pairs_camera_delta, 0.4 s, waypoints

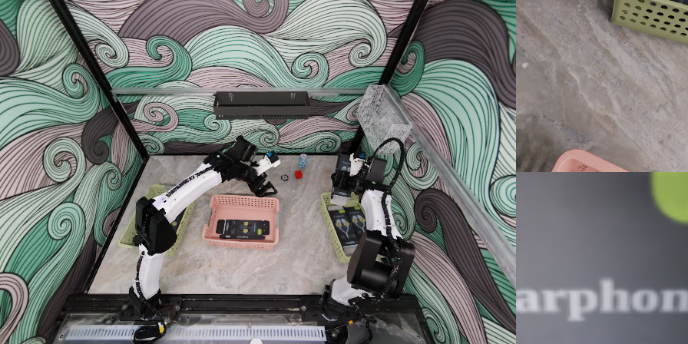R 333 24 873, -13 -16 98, 97 20 16, 70. L 42 44 823, 70 33 64, 36 60 -71, 89. Camera 883, -1 -65 -76

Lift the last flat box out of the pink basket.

R: position x=+81 y=+112 z=-19 rotation rx=-31.2 ry=+11.9 rz=-19.1 grip=-5 | L: position x=-78 y=+93 z=+31 rotation rx=+2.2 ry=-10.1 rz=+34.5 grip=+1
